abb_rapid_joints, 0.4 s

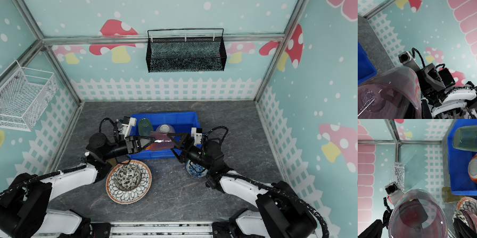R joints 31 74 26 47 -26 88, 287 -42 234, 54 84 -3, 1 -3 -100, 88. L joints -25 80 32 56 50 -65, 276 33 265, 26 -96 7, -50 -7 86, 4. Camera -127 -69 884, 64 0 -77, -1 -100 0
T_ROB_R: MoveAbsJ [31.3,74.0,26.3,46.6,-25.5,88.5], vmax, fine, tool0;
T_ROB_R: g_MoveTo 87.5;
T_ROB_L: MoveAbsJ [-25.4,80.3,32.3,55.5,49.7,-65.1], vmax, fine, tool0;
T_ROB_L: g_MoveTo 4.3;

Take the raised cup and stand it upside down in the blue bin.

T_ROB_R: MoveAbsJ [31.3,74.0,26.3,46.8,-25.5,88.5], vmax, fine, tool0;
T_ROB_R: g_MoveTo 47.3;
T_ROB_L: g_MoveTo 0.0;
